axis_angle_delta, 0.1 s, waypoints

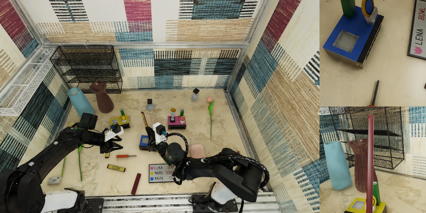R 278 -9 230, 81 58 10, 59 -80 -14, 3. L 248 134 149, 12 -73 -67, -97 -24 8, 41. Camera -116 -60 887, 62 -1 -78, -3 -100 -1

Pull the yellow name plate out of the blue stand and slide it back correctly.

right rotation: -0.67 0.54 0.51 0.9; gripper: 0.0
left position: -0.1 -1.6 6.5; rotation: -0.96 0.05 0.28 7.9; gripper: 4.1
